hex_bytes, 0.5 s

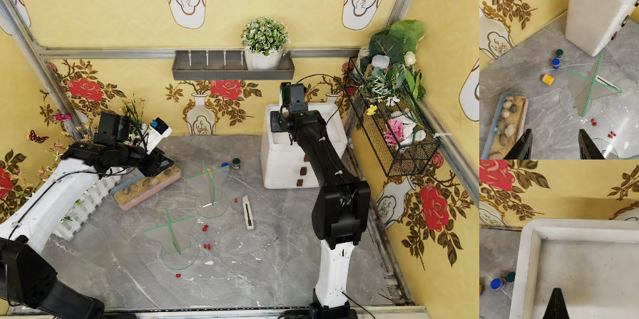R 144 627 699, -6 66 75, 100 0 9, 0. L -214 623 526, 53 68 51, 70 -1 -71, 44. Camera 894, 0 76 64, 100 -1 0

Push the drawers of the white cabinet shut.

7F772181A800800800FFF800800800800800800883
